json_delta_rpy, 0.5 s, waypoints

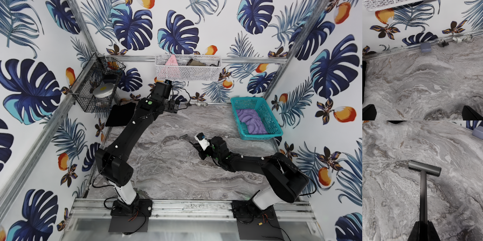R 315 -25 96, 58 67 -47, 75 -66 -1, 9. L 451 142 313, 77 -8 -63, -20 -97 -12, 93. Camera -125 63 881, 63 0 -78, 1 -100 1

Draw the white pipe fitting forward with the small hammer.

{"right": {"position": {"x": 62.2, "y": -21.3, "z": 0.6}, "rotation": {"roll": -0.7, "pitch": 1.5, "yaw": -0.6}, "grip": 0.00}, "left": {"position": {"x": 0.0, "y": 0.0, "z": 0.3}}}
